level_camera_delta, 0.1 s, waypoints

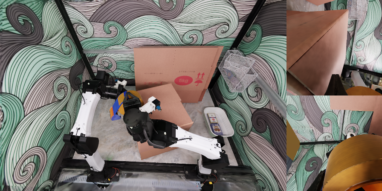R -72 418 337, -30 6 95, 0 100 -7, 34. L -70 523 421, 94 34 3, 34 -94 1, 0. Camera 911, -2 77 64, 100 2 0

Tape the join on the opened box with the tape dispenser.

R494507500500503499466 L500500500500500500500
